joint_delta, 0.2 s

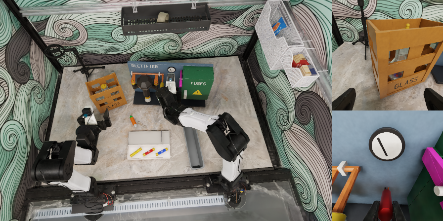R joints 39 108 65 14 43 20, 456 -82 164, 93 -12 -34, -13 -99 0, 16. L joints -3 93 12 72 -1 -1, 367 289 111, 98 -3 -18, -3 -100 3, 95. Camera -103 -26 992, 46 -2 -89, -7 -100 -1

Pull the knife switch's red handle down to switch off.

R535517390730561434485
